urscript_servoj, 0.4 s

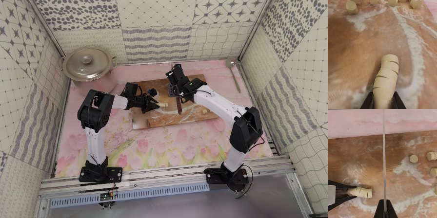R joints 40 100 88 -42 21 27, 382 -54 189, 63 9 -77, 12 -99 -2, 3. L joints -18 117 59 8 49 39, 380 45 34, 17 -86 -48, -97 -22 4, 23. Camera -185 20 944, 51 -1 -86, 1 -100 2
servoj([0.7065, 1.7390, 1.5314, -0.7342, 0.3593, 0.4789]) # right
rq_move(246) # right
servoj([-0.3169, 2.0402, 1.0344, 0.1443, 0.8531, 0.6833]) # left
rq_move(190) # left

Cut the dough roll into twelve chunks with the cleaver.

servoj([0.8763, 1.8522, 1.6020, -0.8546, 0.5368, 0.7570]) # right
rq_move(255) # right
rq_move(192) # left
